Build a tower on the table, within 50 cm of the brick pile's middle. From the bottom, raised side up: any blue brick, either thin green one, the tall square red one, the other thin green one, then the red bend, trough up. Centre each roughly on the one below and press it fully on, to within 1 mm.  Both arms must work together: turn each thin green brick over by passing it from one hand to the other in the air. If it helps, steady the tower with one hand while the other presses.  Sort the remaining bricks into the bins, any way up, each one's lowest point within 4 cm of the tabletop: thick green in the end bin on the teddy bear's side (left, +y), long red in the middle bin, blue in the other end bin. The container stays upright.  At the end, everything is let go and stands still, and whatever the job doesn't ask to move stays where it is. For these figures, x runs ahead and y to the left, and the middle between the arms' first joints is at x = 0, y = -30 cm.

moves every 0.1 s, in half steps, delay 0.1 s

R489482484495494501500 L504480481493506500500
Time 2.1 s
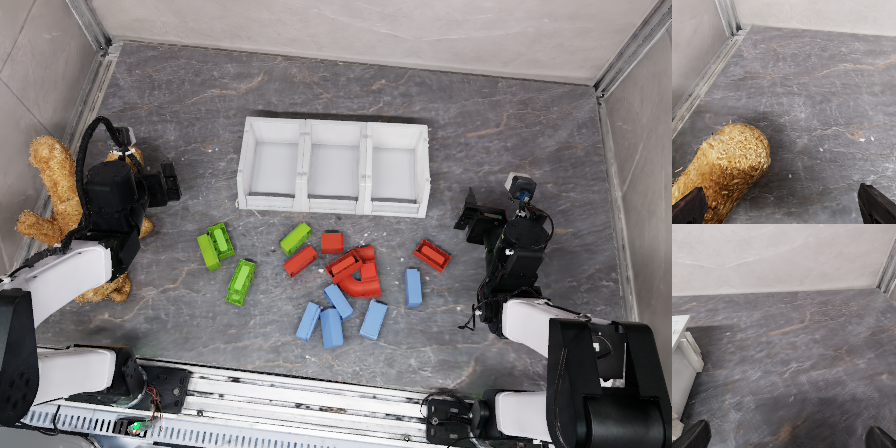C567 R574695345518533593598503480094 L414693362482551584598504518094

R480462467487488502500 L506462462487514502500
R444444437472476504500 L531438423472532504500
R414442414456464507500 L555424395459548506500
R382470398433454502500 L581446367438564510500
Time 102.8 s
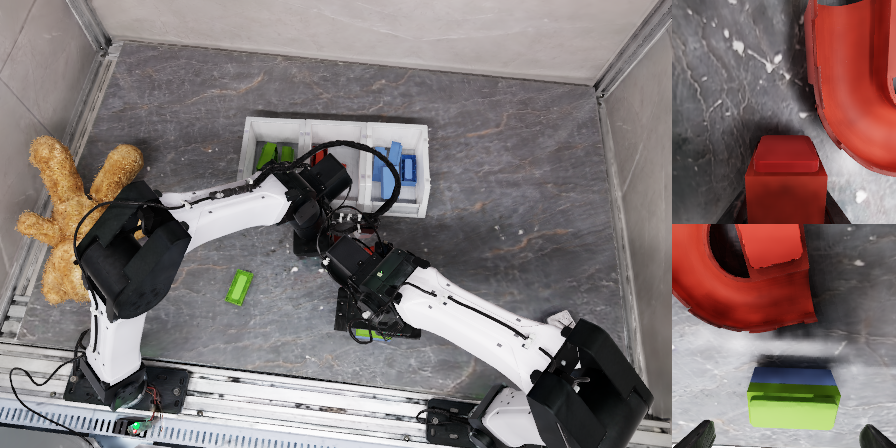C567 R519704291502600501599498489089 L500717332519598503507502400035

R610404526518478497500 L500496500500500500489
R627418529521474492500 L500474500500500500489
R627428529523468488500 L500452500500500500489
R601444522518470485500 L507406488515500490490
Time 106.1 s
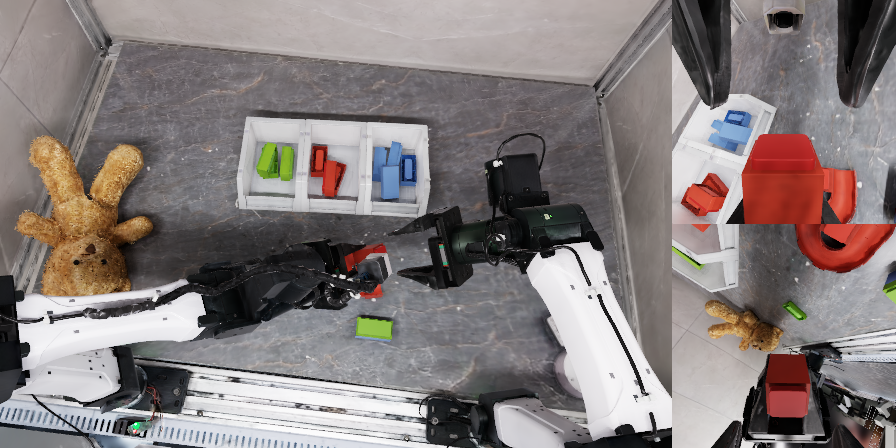C567 R527665310422563505528542413056 L516676311570549551530544416031

hold
hold
hold
hold
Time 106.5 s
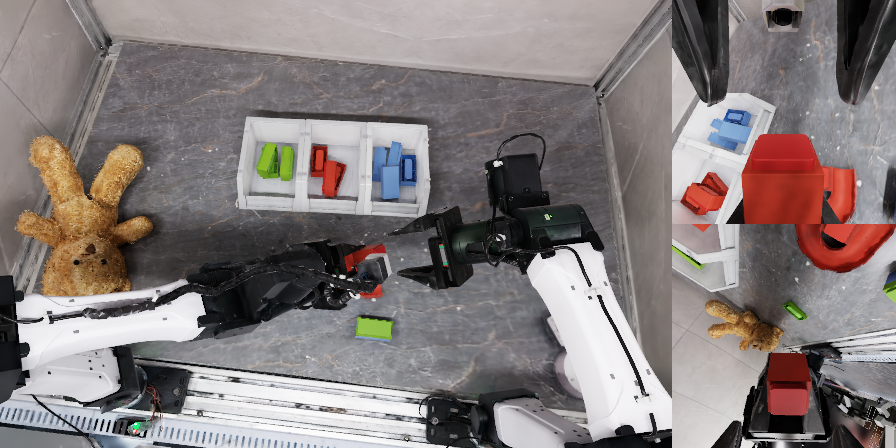C567 R527664310422563505528542414056 L515676311570550551530544416031

R490508501
R478516501
R470524503
R470526508
R476524514501506498500
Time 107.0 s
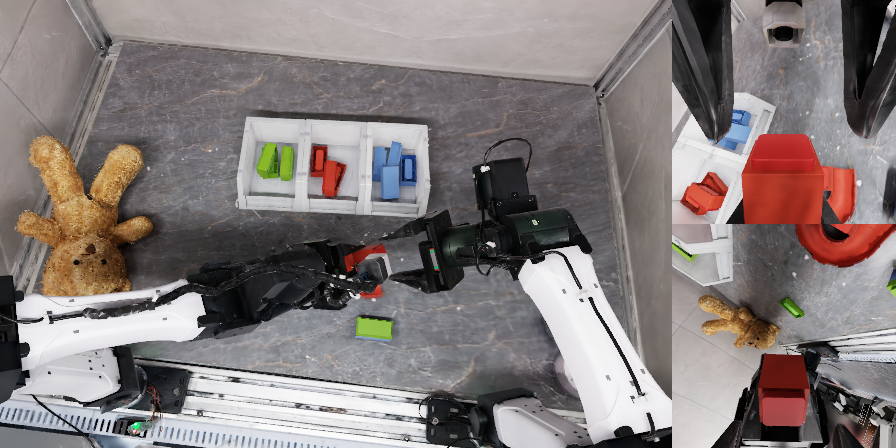C567 R523667308422562503530542415056 L515676311570550551530544416031

R478522517502508497500
R485520517502508497500
R488516516502508497500
R495512516502508497500
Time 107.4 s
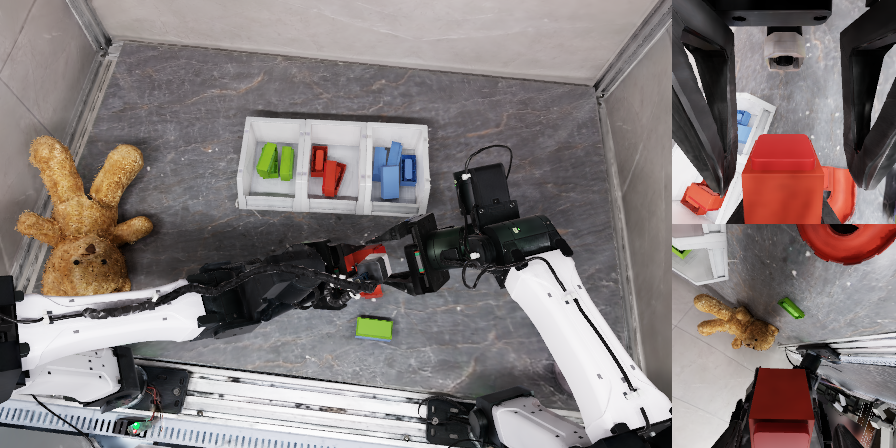C567 R519669309422562503531542415055 L515676311570550551530544416031

R496510514500508496500
R500508512500506496500
R501508510499506497500
R504510509499506497500
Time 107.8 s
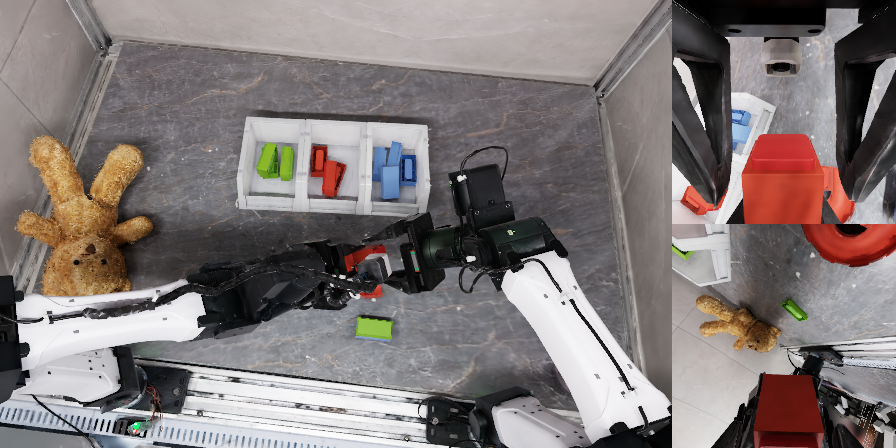C567 R518670309422562504530543415055 L515676311570550551530544416031

R504510509498506496500
R505508508498506496500
R505508508498506496500
R503508506
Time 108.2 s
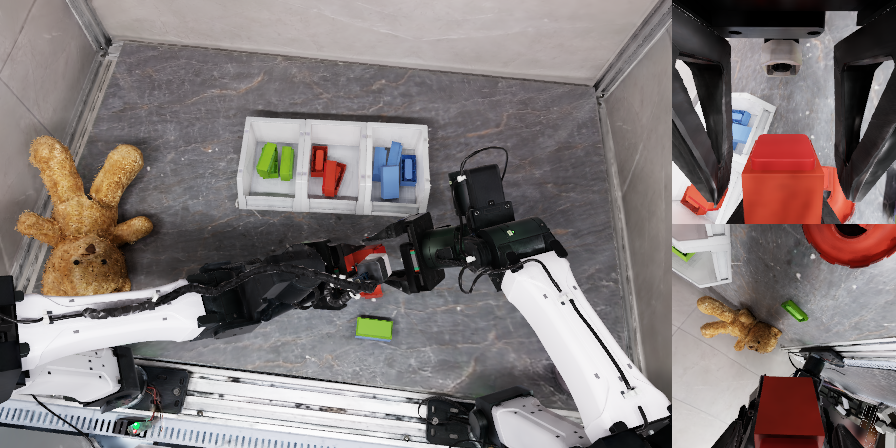C567 R518670310422562504529543415055 L515676311570550551530544416031

R503506506
R502506504
R502504501
hold
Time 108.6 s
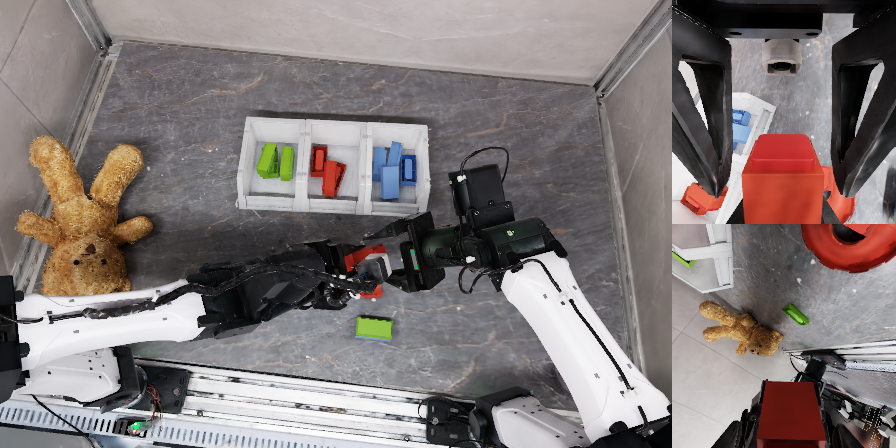C567 R518671310423563506528543414055 L515676311570550551530544416031

hold
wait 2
R502502501500500500462
R503500502499500502462
R502500501499500502479
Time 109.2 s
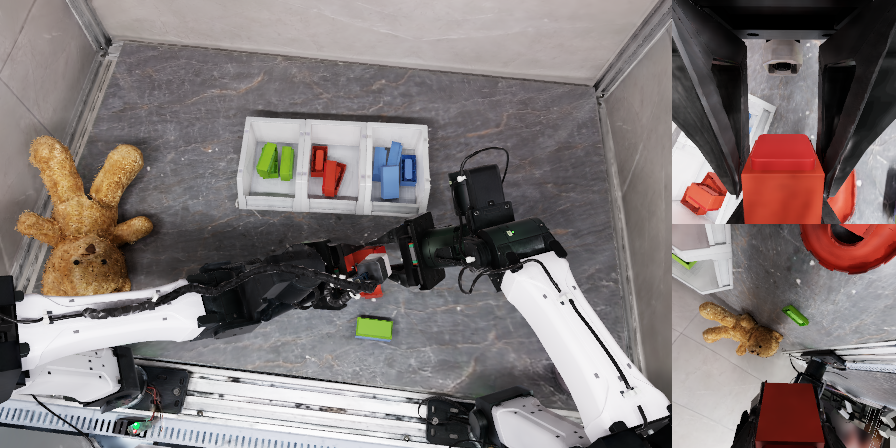C567 R518671310423563506528542414035 L515676311570550551530544416031

R500500500499498502487
R500500500499498502488
R500500500499498502488
L500500500500500500518
L500498500500500500518
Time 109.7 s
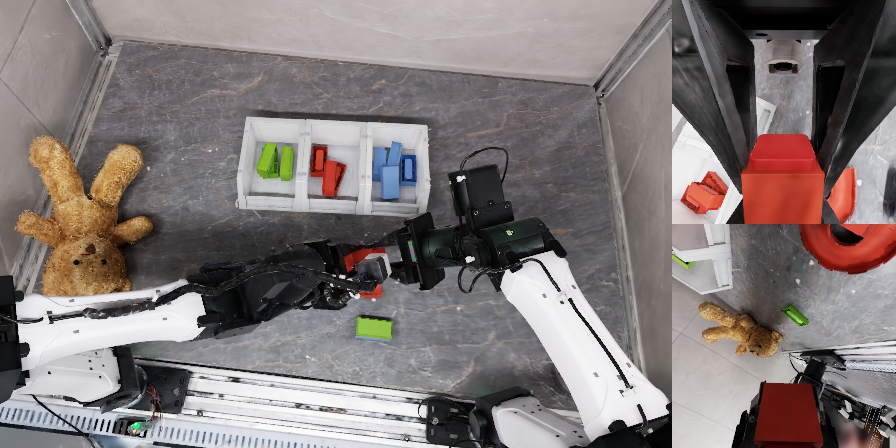C567 R518671310423563505528542414031 L515676311570550551530544416033

R506494497 L491492495500502500513
R510486494 L484488488
R521476492 L468478479
R528464491 L455478471
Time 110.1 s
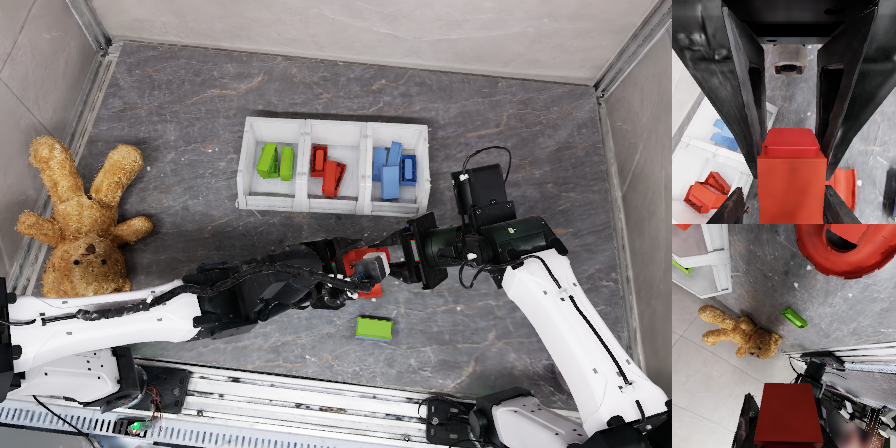C567 R520672311423564505528541413031 L514674310571548551531544416048

R533482468507482481490 L420506471480488514500
R533506440510464459490 L384538476462474524500
R521538424517444436490 L358582488435452539500
R512564421521432422490 L345610495416438548500
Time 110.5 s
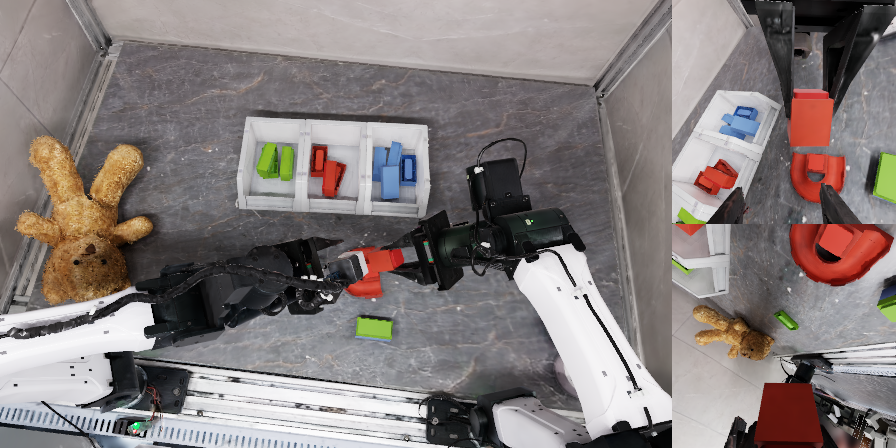C567 R524670308429570502538542417031 L505667306570551551535538414048

R508576431525424415490 L345622506405424551507
R514578448529422412490 L348620501402416549507
R518576466534422415490 L356624492403412547506
R518574478538420420490 L360628485403410547500
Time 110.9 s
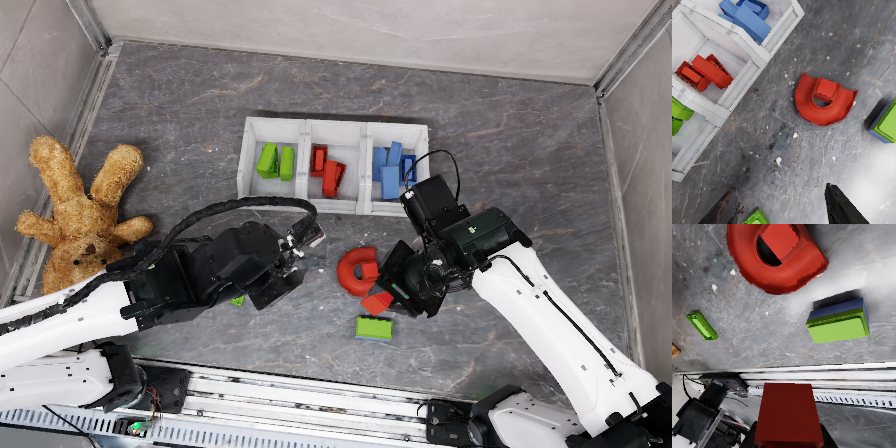C567 R519682295462592487580526446031 L486677311541580544561513422054

R523568488536432431490 L365630481406408545500
R525564496532442442490 L371626479412406543500
R523558504523466460490 L397610474429424534500
R517552507517482475490 L420592471446440528500
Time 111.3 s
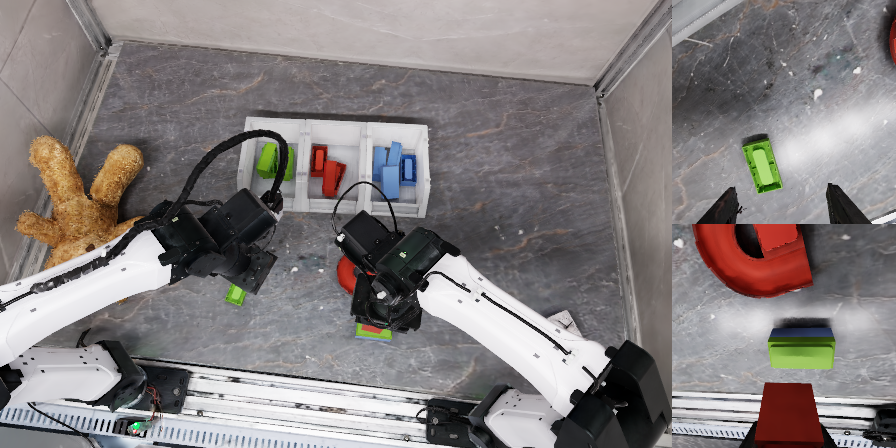C567 R518693289495600492598503482031 L467696315508598518589500455056

R509538508513492487490 L451558469465466516500
R505530508511496493490 L464538470476480514500
R502520508510498494490 L470530468481490512500
R503516506509498493490 L470528468483492513500
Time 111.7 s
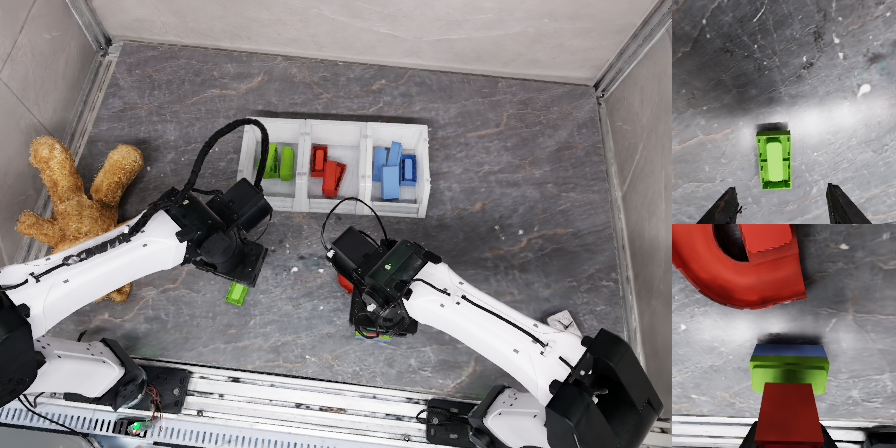C567 R519700289501600495599498487031 L463702316503600507596499471056

R504508505506500494490 L469528470483494513500
R505506503506500494490 L469528470483496513500
R506504501504500493490 L472524472484496511500
R508504502504500493490 L481514482489498510500
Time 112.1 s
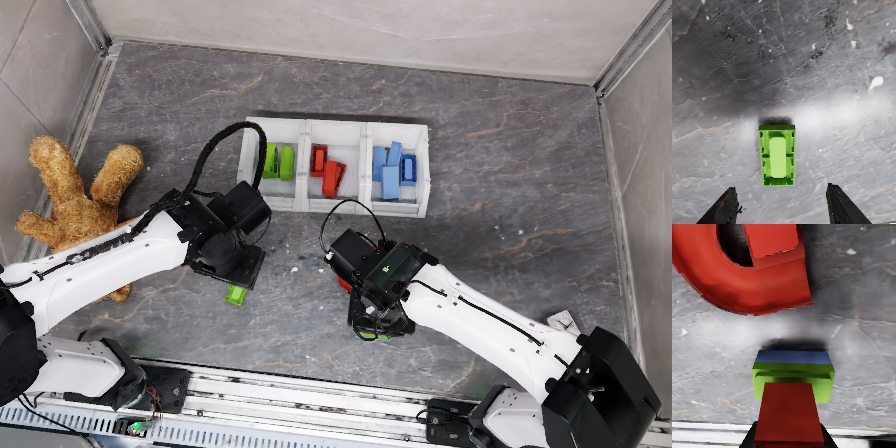C567 R519701289501600497599499487031 L461704314500600503596501473056

R509502501504500493490 L490506489494498506500
R509502501504500493490 L498502496
R507502500504500493490 L500500500
R505500499
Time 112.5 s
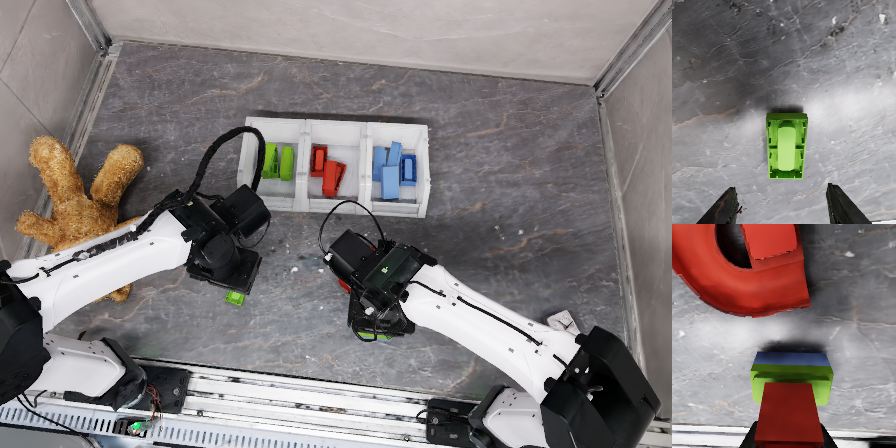C567 R519701289502600498599498488031 L459705312497600499597503474056

R504500500
R504500500
R504500498
hold
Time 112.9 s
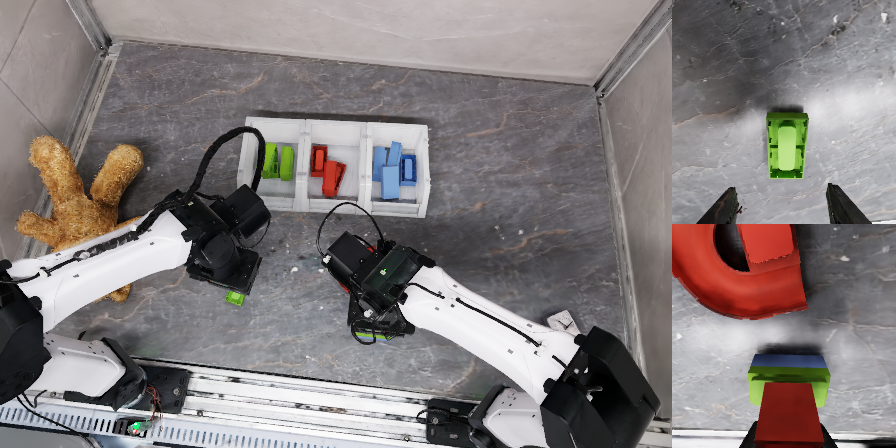C567 R519701290504600499599496488031 L459705312497600499597503474056

hold
hold
hold
hold
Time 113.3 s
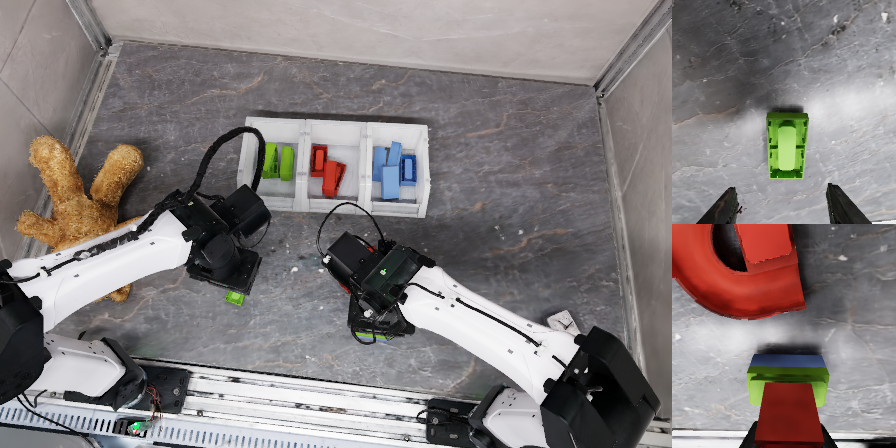C567 R519701289504600499599496488031 L459705312497600499597503474056

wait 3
R498502499 L504516500
R497506498 L505532499501502498500
R497508498 L505548499
R497508498 L502556497
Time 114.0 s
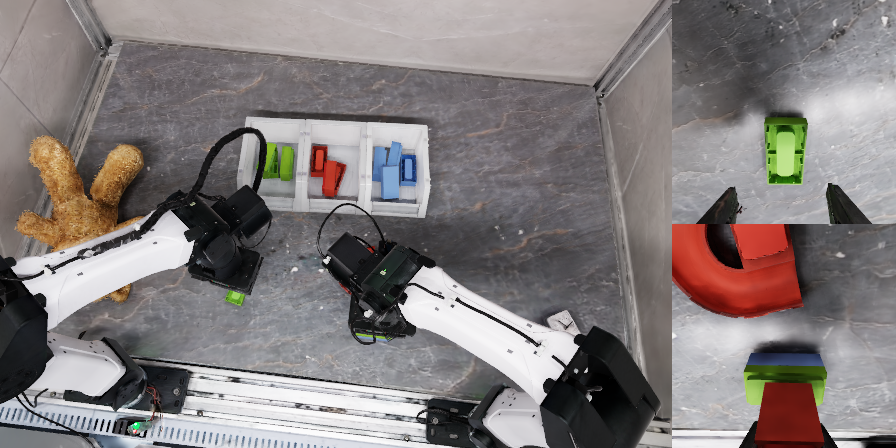C567 R520702289505600499599495488031 L459707312497600499597503474056

R495506501 L503550499
R494504503 L505542503
R491504504 L507532504
R491502504 L505526503
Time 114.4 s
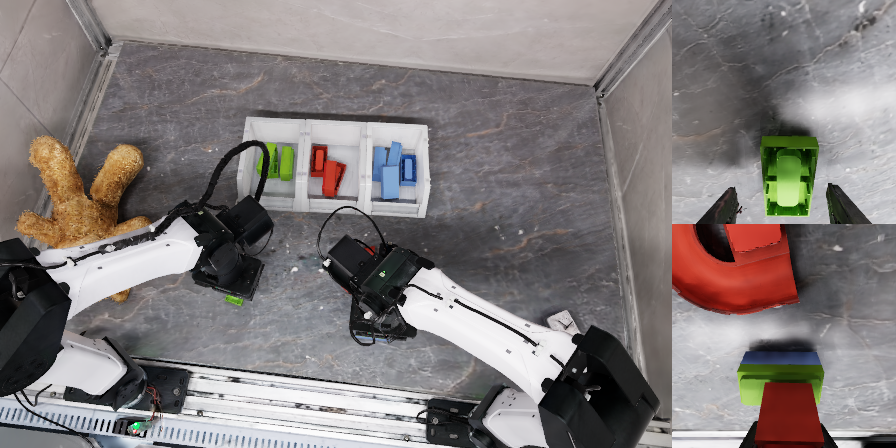C567 R520702288506600498599494488031 L459714311496600498597503474056

R490502506 L503520499
R491502507 L501516498
R494502506 L499514497
R496500502 L498512496
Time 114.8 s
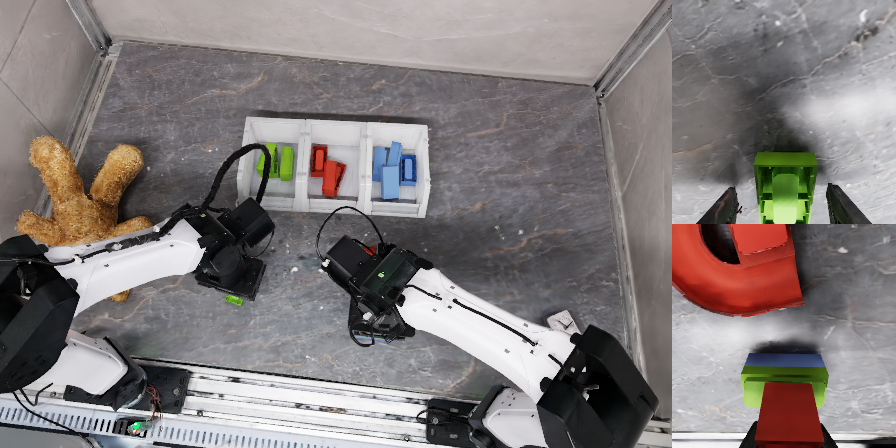C567 R519703289505600499599495488031 L460716312497600499597502474056

L497510494
L497508494
L497508494
L497508494
L497506494
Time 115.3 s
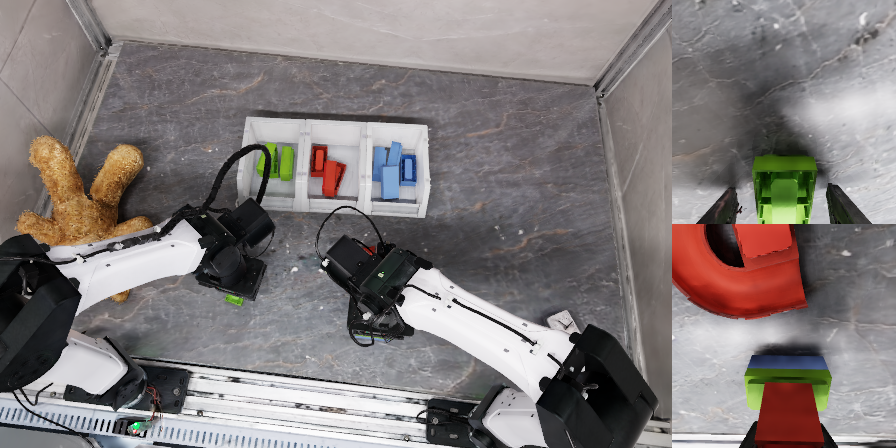C567 R519703289504600499599496488031 L460717312498600499597502474056

L498504496
hold
hold
hold
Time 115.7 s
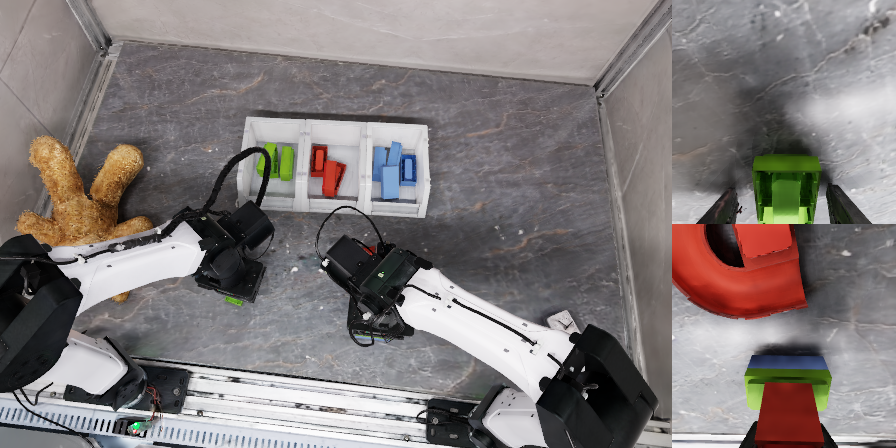C567 R519703289504600499599496488031 L459718311497600499597502474056

hold
R498502499
hold
R500504500
R498504499
R498506499
R498506499
R500508500
R501510498
R502510497498500499490
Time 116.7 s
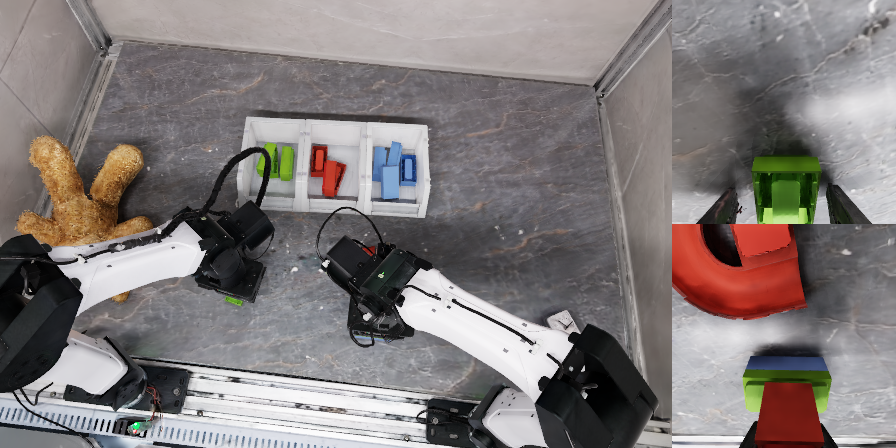C567 R519704289504600499599496488031 L459718311497600499597502474056

R505514496497500498490
R507518492496500495490
R510520492494500494490
R511524490494500494490
R510520492494500494490
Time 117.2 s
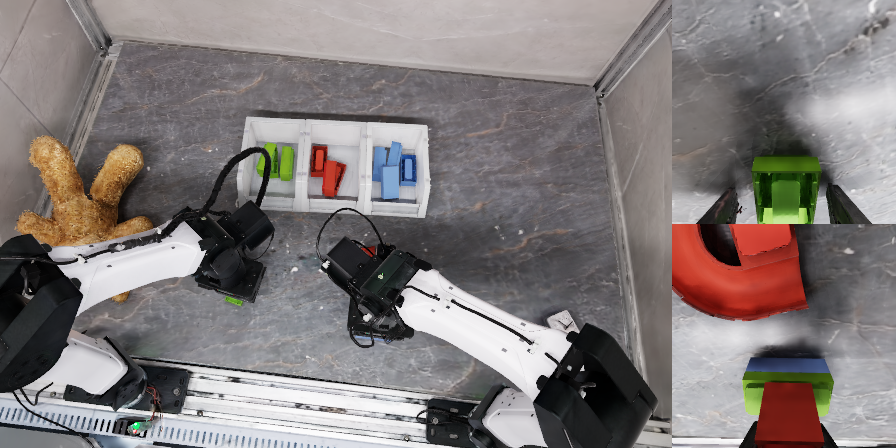C567 R519704289504600499599496488031 L459718311497600499597502474056

R510516492496500495490
R510516492496500495490
R510516492494500494490
R510516492496500495490
R510516492496500495490
R510516492496500495490
R510516492496500495490
R510516492496500495490
R510516492496500495490
R510516492496500495490
R510516492496500495490
R510516492496500495490
R505508496497500498507 L500498500500502500463
R499502502500500500500 L502498501500502500463
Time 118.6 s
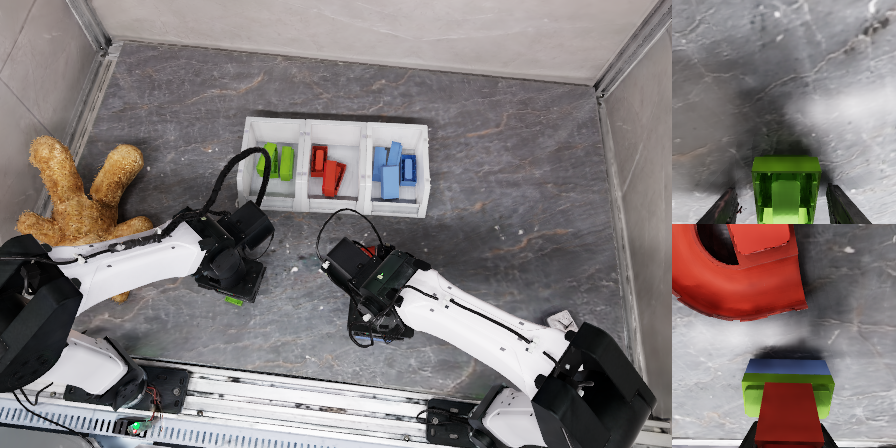C567 R519705289504600499599495488031 L459718311497600499597502474047

R499500502500500500526 L502498501500500500480
R499498502500500500526 L502496501500500500489
R499486502500500500516 L500474500500502500489
R499474502 L502454501500500500489
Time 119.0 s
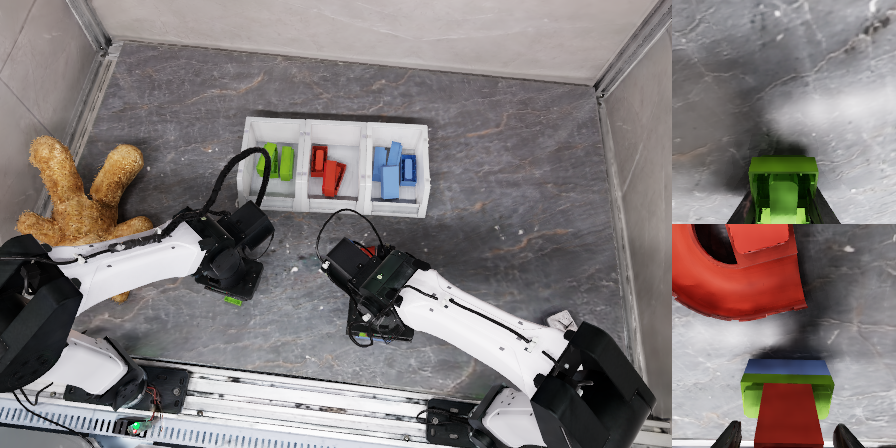C567 R519705288505600498599495488056 L459718311497600499597503474031

R499448502 L511414502508510479490
R496424502 L520384502514516457490
R484402511508506533500 L528376496525534431490
R478390513513512564500 L532384493532546414490
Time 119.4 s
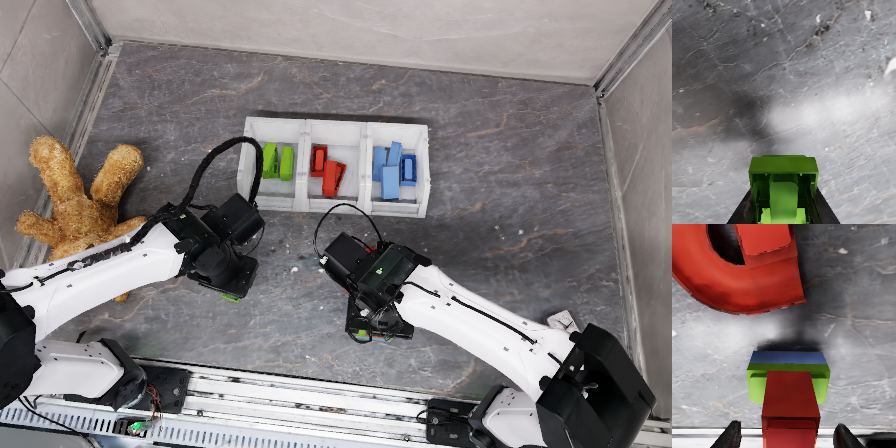C567 R519700289504600498599496488056 L461705311509599504595492469030

R469388517519512593512 L537408485543560412490
R456394520524508609512 L547418484551568409490
R435406524530494618520 L560414489567576410490
R420404529539482623514 L566404495579578410490
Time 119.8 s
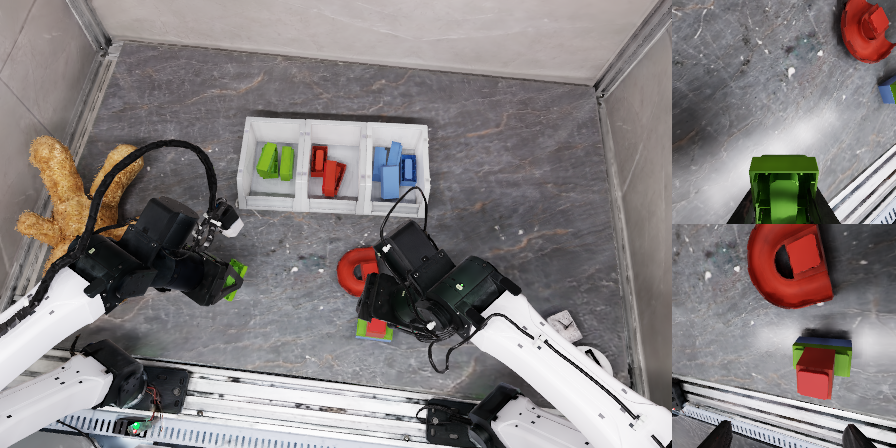C567 R519685290464593509590537478071 L462692307551585515576464446031

R409394537554470625513 L568398496592578415490
R402378540567462626506 L567392493602576418490
R392366541579452621500 L568386491611576422490
R387352538590448616500 L565380488617572423490
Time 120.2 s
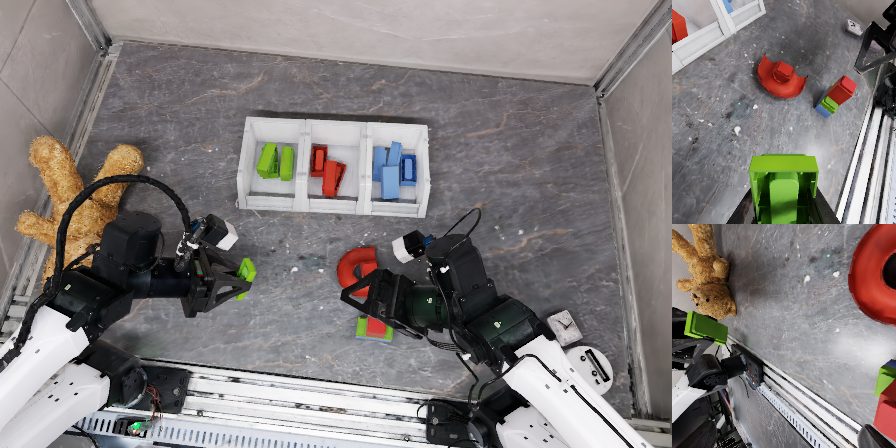C567 R512682293422560517560580490086 L468684305583553518540466415031

R392354534590452600500 L569376485623568429490
R399364526590454588500 L568376482629562432490
R423378513577464571500 L566384483615550443490
R444390500564472557500 L559398483604540450490
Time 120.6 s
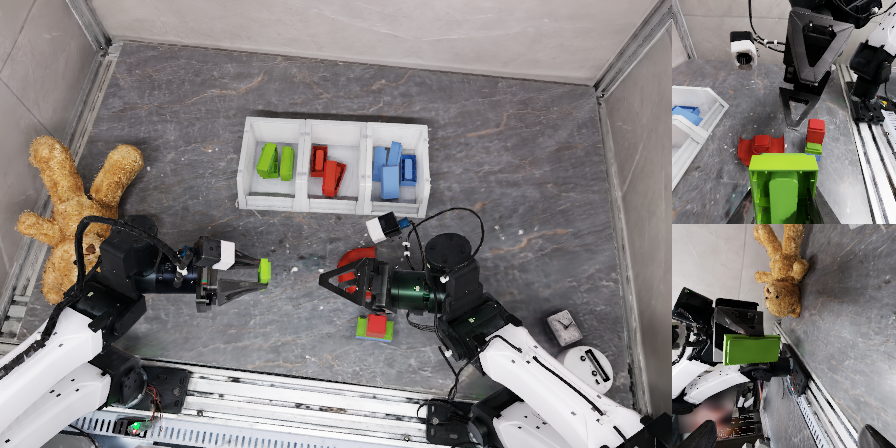C567 R502676298405529514531594514086 L477674303598520507507502400031

R469400493553480543500 L536418486578524462490
R486412492542488532500 L515432490557514471490
R495430492533492522500 L504448493537506480490
R497450494523494516500 L501466494524506486490
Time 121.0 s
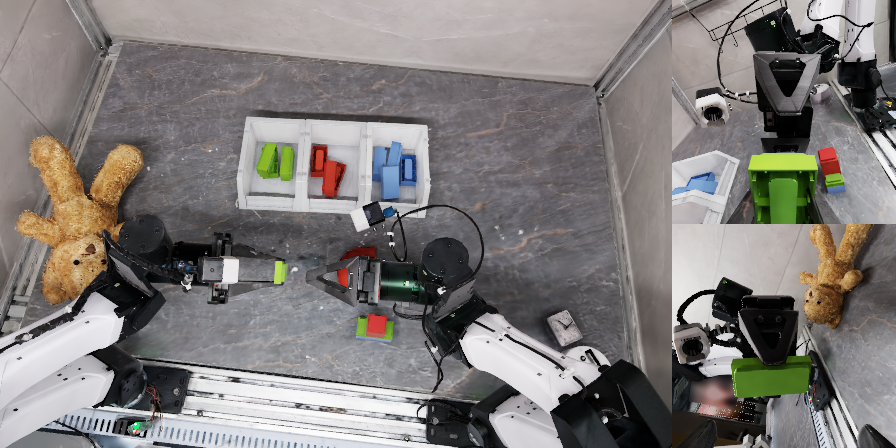C567 R497669299401511510514594532086 L483666301600505499497531405031

R499462495519496511500 L501476494517504491490
R498468496515498509500 L500480496514504492490
R498474496512498507500 L502486497510504494490
R499480497509498505500 L501490498508502495490
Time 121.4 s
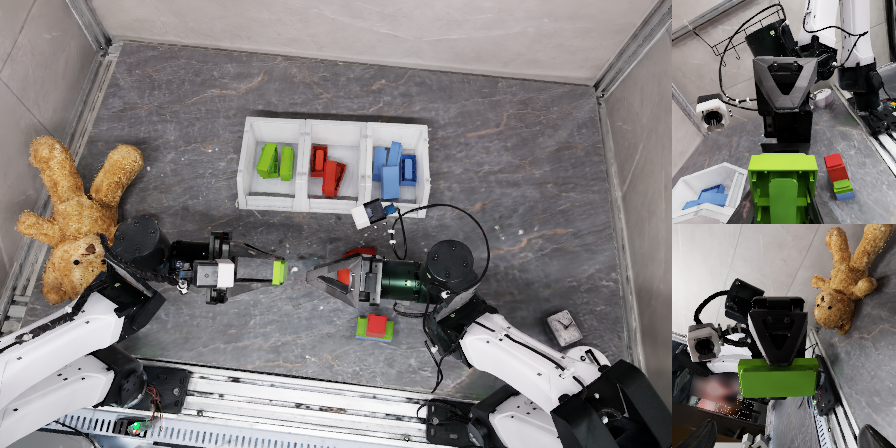C567 R497666298401507509509592537086 L483664301600501497497537407031

R498486499505498503500 L500494500
R500490500
R499492502
R499494502
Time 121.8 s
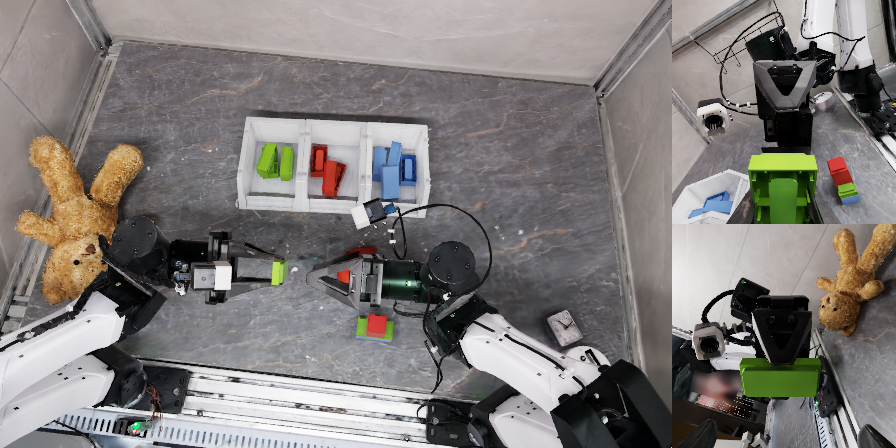C567 R497665298400505508508592540086 L483662300600500497497540409031

R501494503
R501494503
R499494502
R499496502
hold
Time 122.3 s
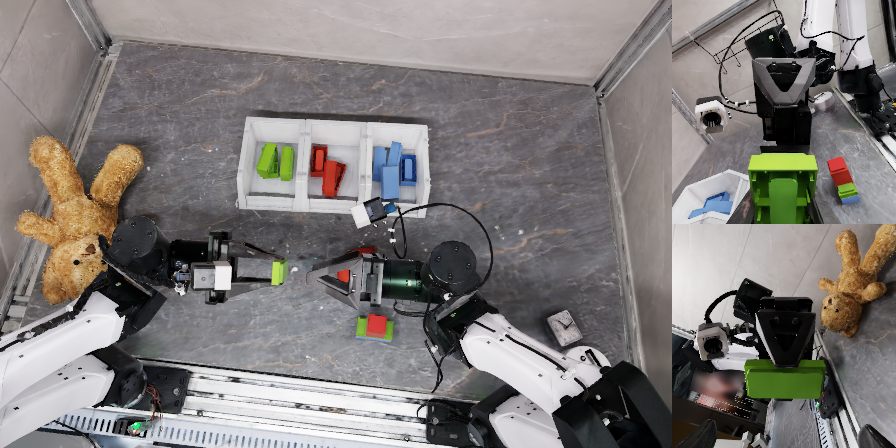C567 R497664298400504508507591541086 L483662300600500496497540409031

R501504503
R501504503
R500504500
R500504500
hold
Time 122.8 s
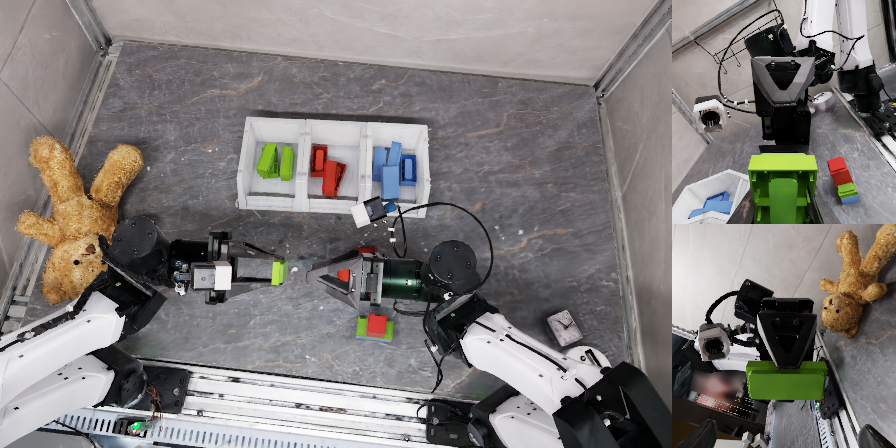C567 R497664298400504508507591540086 L483662300600500496497540409031

hold
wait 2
R485500503501498503500
R467498504
R455498506500496504500
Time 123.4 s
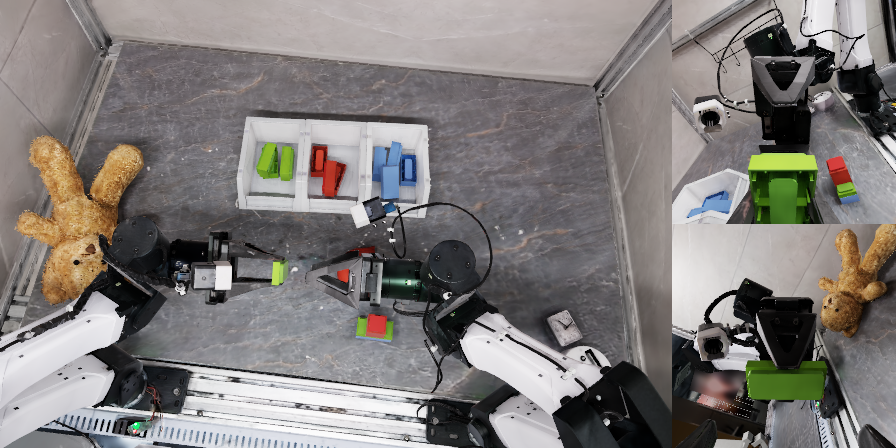C567 R496664298400505507507591540086 L483663300600500496497540408031

R451496508
R461496512
R468494511502504504500
R474496513502506504500
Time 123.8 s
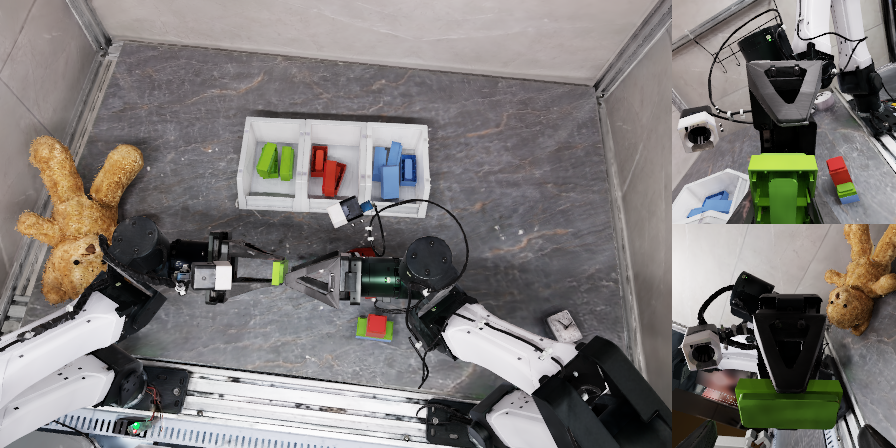C567 R489664297400504503505592540086 L483663300600500496497540408031

R478498513502506504500
R484500511
R488500509
R492498509
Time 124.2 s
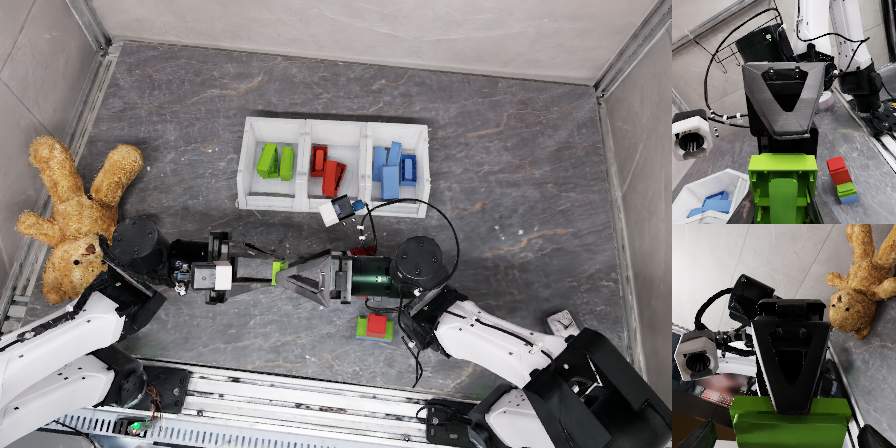C567 R486664298400504504505592540086 L483663300600500496497540408031

R493498508
R495500509
R496502507
R496502507
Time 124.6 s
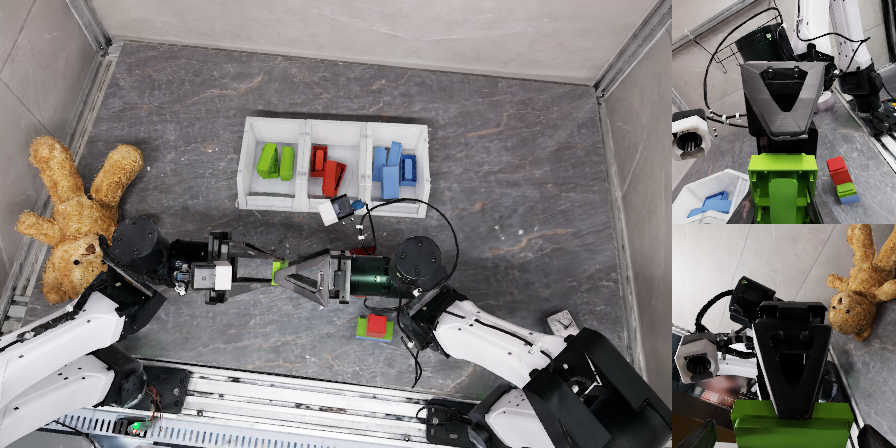C567 R486664298400503504505591540086 L483663300600500496497540408031

R495500504
R498498503
hold
hold
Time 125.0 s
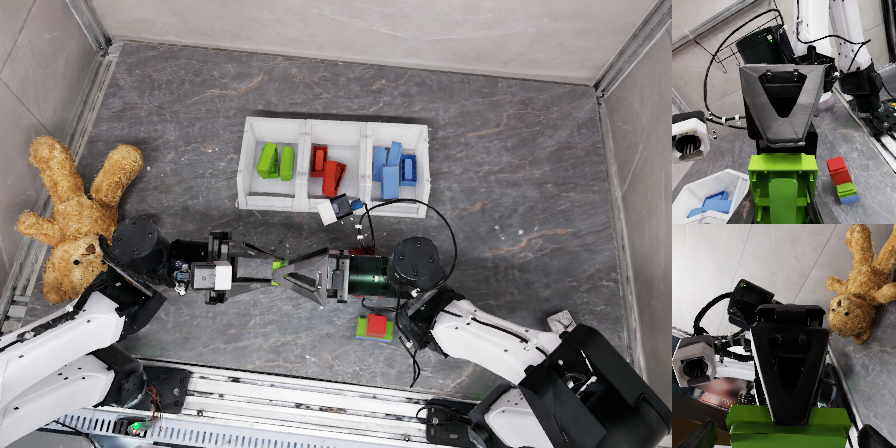C567 R485664298400503506505591541086 L483663300600500496497540408031

hold
hold
R500502500499500497463
R500502500500502496463
